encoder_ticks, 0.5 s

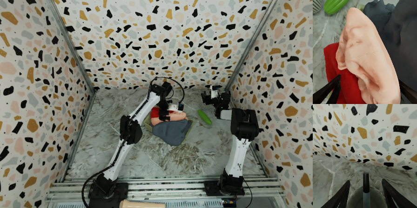R joints -10 128 74 42 -25 -4, 598 -330 115, 94 28 -19, 28 -96 -1, 69. L joints -34 146 152 -85 20 66, 398 -35 124, -4 -39 -92, -98 20 -4, 94. Camera -125 62 875, 64 -2 -77, -2 -100 0
1938,3505,2886,2528,1762,1997,69,1658,3708,3782,1079,2273,2798,94

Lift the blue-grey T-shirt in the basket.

1921,3450,2814,2546,1745,1992,70,1666,3650,3735,1097,2276,2806,94
